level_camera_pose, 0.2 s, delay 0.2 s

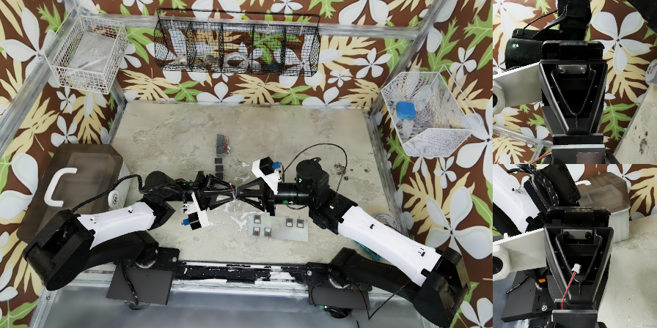R 0 646 306, -98 19 9, 14 26 96, 22. L -29 653 312, 98 -17 -9, 13 95 -28, 28. Camera 926, 1 85 52, 100 -2 0
R500661326402519509514526596022 L493663328598483491513595472028

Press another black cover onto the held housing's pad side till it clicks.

R496663327402519510515526595009 L493663328598483491513595472015
